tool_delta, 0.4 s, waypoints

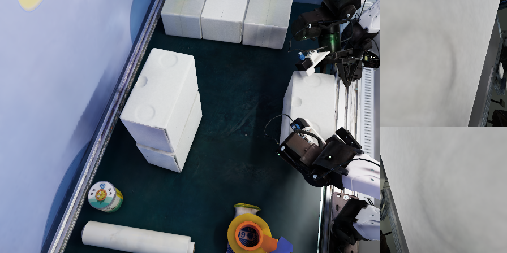R 358 765 502, 16 65 -74, -40 73 55, 96. L 312 763 297, 50 61 62, 60 -75 26, 96. Camera 896, -9 90 43, 100 10 0

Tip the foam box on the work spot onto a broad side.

R526480494508508488501 L526518493492509511499
